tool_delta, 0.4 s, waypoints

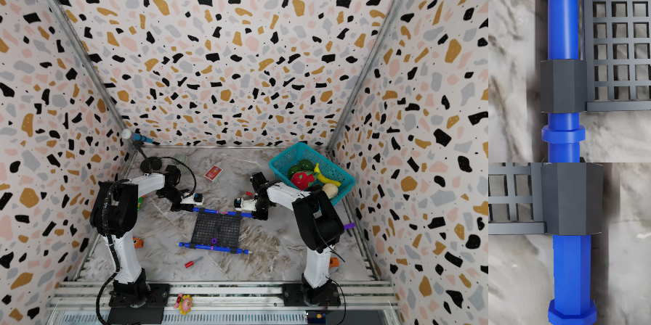R 59 868 419, -24 97 3, 11 0 99, 16. L -234 871 452, 47 88 -7, -12 -2 -99, 16. Camera 889, 1 76 64, 100 -1 0

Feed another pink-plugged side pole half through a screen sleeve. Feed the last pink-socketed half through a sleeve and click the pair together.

R506503499499503499484 L502497500501502500484
